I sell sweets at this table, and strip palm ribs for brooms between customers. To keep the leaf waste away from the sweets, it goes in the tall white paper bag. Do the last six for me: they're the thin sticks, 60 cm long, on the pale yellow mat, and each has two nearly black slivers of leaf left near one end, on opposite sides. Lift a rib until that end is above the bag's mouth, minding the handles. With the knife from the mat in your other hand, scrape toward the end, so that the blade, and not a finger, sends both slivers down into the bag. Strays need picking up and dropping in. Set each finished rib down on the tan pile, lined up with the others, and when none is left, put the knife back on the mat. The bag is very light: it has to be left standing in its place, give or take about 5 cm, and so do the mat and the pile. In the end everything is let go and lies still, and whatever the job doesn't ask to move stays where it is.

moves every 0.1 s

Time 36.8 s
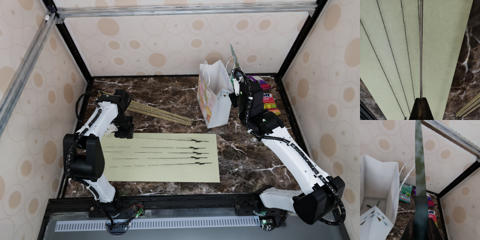C558 R560659390515528595589455500017 L442721365513599496508503600001

hold
hold
L496494503506496504500
L492487505513493508500
L490469499524490512500
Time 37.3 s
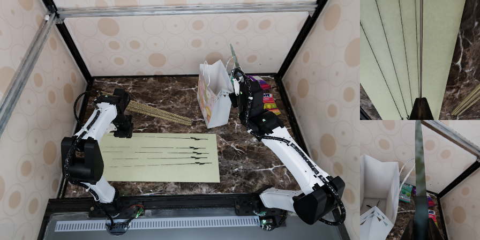C558 R560659390515528595589455500017 L441717366509599504505496600001

L491457491532489515500
L493448486538490516500
L492443488542490516500
L491442491543492517500
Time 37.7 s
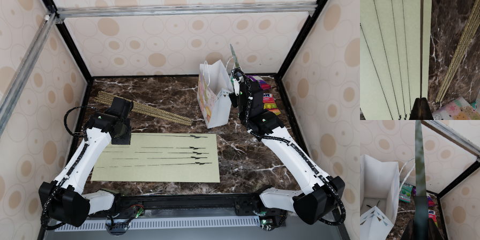C558 R560660390515529595589455500017 L442698358496591542504458591001

L489440495544492518500
L490434499544494519500
L490427502545495520500
L496421504544497520500
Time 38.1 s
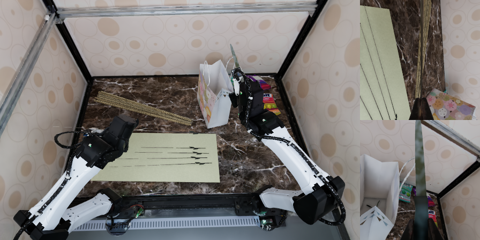C558 R560660390515529595589455500017 L443678353486563576517426565001

L502416505543498519500
L509410506539499519500
L513403506537498517500
L521401507533498516500
